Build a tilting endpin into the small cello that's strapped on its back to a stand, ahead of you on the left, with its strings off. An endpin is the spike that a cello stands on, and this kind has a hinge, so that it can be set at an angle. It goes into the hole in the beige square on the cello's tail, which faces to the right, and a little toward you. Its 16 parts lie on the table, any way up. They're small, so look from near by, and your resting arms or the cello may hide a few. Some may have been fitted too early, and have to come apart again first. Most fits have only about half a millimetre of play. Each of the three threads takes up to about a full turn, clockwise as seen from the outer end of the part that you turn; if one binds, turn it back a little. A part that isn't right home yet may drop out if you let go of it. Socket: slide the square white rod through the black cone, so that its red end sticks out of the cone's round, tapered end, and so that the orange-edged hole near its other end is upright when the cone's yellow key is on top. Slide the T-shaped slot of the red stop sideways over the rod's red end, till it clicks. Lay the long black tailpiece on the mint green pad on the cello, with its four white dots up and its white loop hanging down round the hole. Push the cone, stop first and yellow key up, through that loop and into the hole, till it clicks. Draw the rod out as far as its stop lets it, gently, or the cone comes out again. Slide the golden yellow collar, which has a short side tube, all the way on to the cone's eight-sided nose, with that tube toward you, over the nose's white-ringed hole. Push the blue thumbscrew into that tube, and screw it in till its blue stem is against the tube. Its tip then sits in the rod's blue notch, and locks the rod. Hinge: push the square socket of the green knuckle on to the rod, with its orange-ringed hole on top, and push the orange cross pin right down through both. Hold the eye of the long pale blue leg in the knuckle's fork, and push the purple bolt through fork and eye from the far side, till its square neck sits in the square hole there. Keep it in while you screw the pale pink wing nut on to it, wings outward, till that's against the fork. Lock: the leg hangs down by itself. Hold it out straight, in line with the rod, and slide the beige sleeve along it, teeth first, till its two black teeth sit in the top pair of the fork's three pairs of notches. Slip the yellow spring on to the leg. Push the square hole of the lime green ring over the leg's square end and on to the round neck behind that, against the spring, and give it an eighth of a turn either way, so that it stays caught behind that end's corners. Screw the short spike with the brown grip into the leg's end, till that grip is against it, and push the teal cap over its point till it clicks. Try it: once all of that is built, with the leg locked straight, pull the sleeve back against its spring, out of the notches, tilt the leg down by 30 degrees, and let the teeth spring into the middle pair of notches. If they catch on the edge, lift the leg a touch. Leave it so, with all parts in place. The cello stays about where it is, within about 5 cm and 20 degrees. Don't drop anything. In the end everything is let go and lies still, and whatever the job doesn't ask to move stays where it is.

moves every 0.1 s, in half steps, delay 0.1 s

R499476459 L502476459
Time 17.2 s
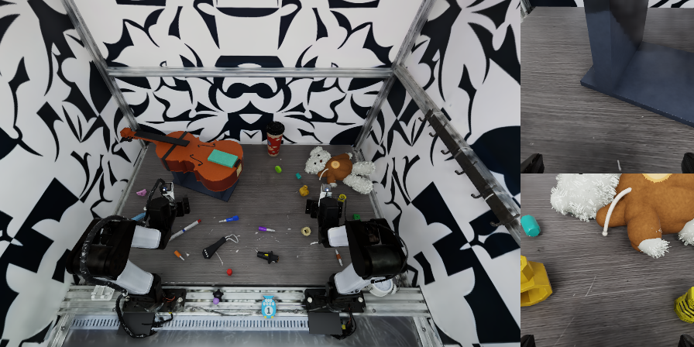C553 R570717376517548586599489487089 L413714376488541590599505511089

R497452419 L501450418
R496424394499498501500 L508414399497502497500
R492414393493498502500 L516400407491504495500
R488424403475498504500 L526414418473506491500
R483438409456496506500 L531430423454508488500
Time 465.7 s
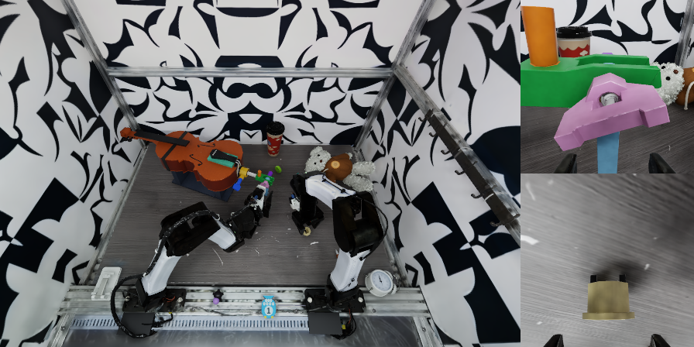C553 R551720341513596475590499544053 L510699377538498592592500462045

R501522501 L499508513
R501520501 L501504511
R500520503 L502504513
R500520503 L504504514
R500520503 L505504512
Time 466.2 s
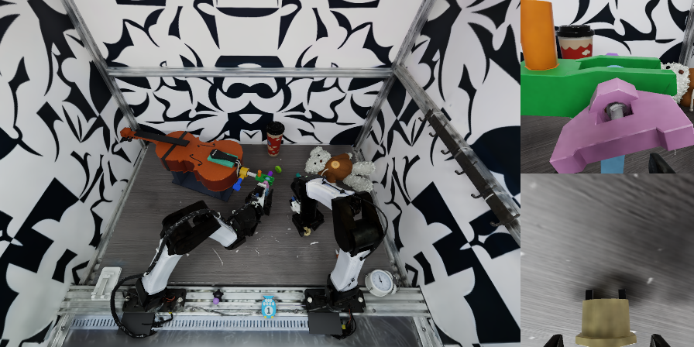C553 R551724340512596476590499543053 L510700379537499593593500463045

R500516500 L502506507
R499512501 L501506501
R499506501 L500506500
R500504503 L500506500
R500504500 L500506500
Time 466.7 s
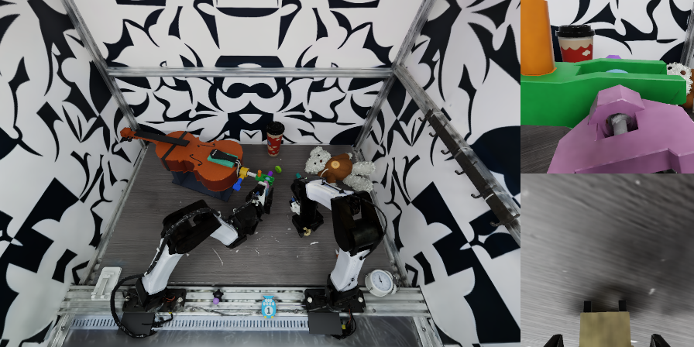C553 R551726340512597477590499543053 L510700380537499593593500463045

R500504500 L500504500
R500504500497498500460 L500502500500500500460
R500502500499498499460 L500500500500500500460
R499500501500498500466 L500500500500500500477
R499500501500500500468 L500500500500500500488
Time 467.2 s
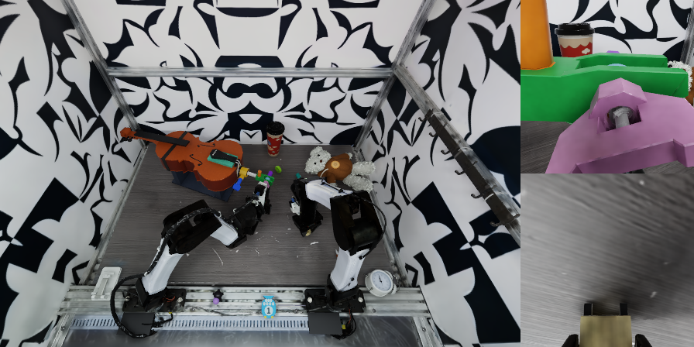C553 R551726340512596476590500544033 L511700380537500593593500463013

R499500501500500500468 L500500500500500500488
R499500501500500500468 L500500500500500500488
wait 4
R500470500
R500442497
R505420494500498506490
R509408487501498511490
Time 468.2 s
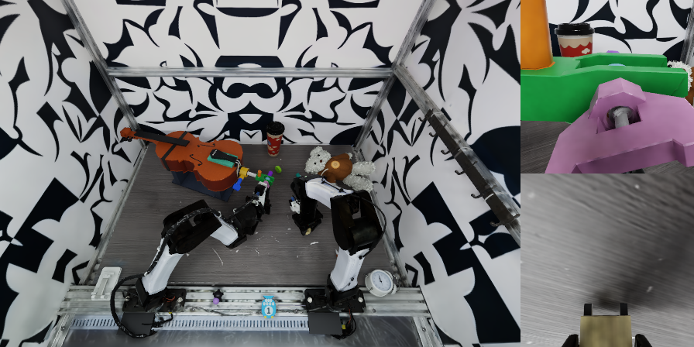C553 R551724341512596476590500544033 L511700380537500593593500463013

R517404475502494518490
R521406468504492525490
R519412461506488532490 L506498497492500485490
R516416458509484535490 L514498494487500470490
R515418454513480539490 L518496492482500457490
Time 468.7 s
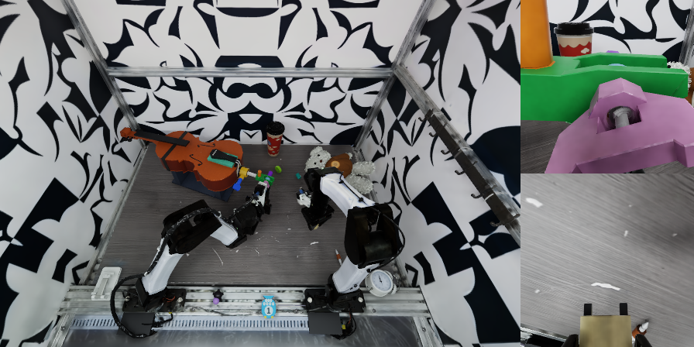C553 R556709340503598480588507547033 L511700380538500593593497462013

R512420448516476542490 L521496489479500452490
R506426446521472543490 L519494491479498449490
R499434445525470544490 L519492491477496447490
R486446455529466542490 L517490491477496447490
R480452468532466542490 L517490491476498446490
